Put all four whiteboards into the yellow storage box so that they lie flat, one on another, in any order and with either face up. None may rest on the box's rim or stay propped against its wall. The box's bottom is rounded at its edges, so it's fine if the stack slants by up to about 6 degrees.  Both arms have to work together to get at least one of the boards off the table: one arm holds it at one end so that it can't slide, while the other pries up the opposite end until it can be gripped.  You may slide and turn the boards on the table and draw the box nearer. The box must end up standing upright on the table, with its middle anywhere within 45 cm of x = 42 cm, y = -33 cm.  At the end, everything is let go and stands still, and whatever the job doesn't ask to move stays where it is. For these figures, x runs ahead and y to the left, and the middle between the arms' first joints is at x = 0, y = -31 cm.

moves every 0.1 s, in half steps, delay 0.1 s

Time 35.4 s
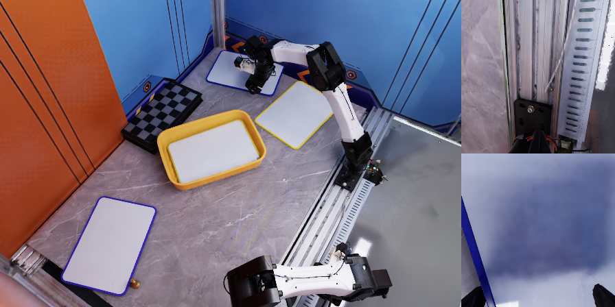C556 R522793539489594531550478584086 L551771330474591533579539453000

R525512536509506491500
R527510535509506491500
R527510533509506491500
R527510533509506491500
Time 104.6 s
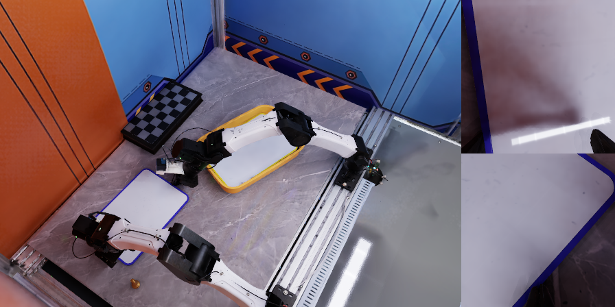C556 R445794421438578493489501599000 L412792365491595529560482578087

R540580481498496478500 L536552499496500480500
R540580481498496478500 L539546508498502480500
R540580481498496478500 L541540514502502480500
R540580481498496478500 L542536520504504480500
R540580481498496478500 L542532522504504480500
R540580481498496478500 L546530528506504478500
R540580481498496478500 L547528532508506479500
R540580481498496478500 L549524536510506479500
R540580481498496478500 L549524536510506479500
R540580481498496478500 L549522538510506479500
R540580481498496478500 L547522538510508479500
R540580481498496478500 L547522538510508479500
R540580481498496478500 L547522538510508479500
R540580481498496478500 L547522538510508479500
R540580481498496478500 L547522538510508479500
R540580481498496478500 L547520536510506481500
R540580481498496478500 L547522536510506481500
R540580481498496478500 L547520536510506481500
R540580481498496478500 L547522536510508481500
R546594478498494474500 L546498548512508483500
R555610473497494470500 L545476558515508485500
R554610475497494470500 L549458559518508483500
R554608475497494470500 L551440557520510484500
R555608473497494470500 L551420561528512480500
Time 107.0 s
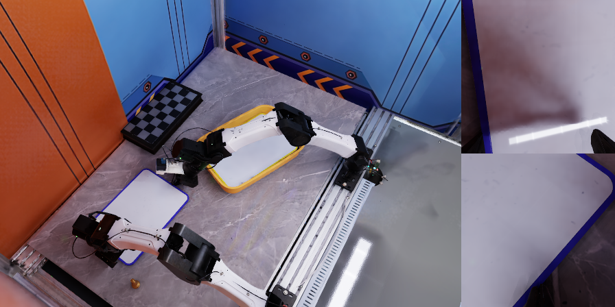C556 R445794422438578493489500599000 L413791364492595529559482579088

R555608473497494470500 L552406565534512477500
R555608473497494470500 L552390567546510476500
R555608473497492470500 L554384565557508473500
R555608471497492470500 L559386561561508469500
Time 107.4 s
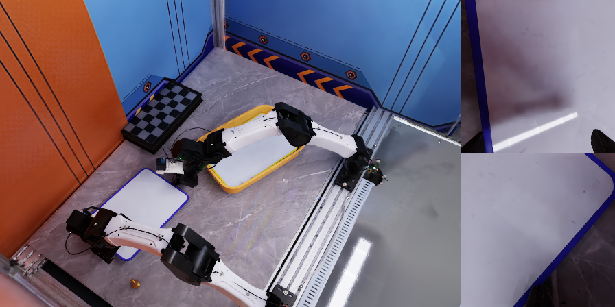C556 R444794422438578494490500599000 L412782365493594533558477578088

R555608471497492470500 L559380561563508469500
R555608471497492470500 L551384557559508471489
R555608471497492470500 L546394552557506473489
R555608471497492470500 L542412550552506475483
